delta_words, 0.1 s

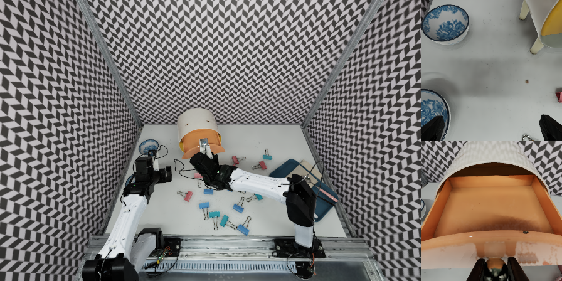R -38 665 459, -17 41 90, 98 -1 19, 23. L -255 726 400, -4 71 71, 100 0 5, 93. Camera 880, -1 78 63, 100 1 0

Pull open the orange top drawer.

R right 8 up 1 near 36 tipnear 1 tipright 1 close 15 L right 0
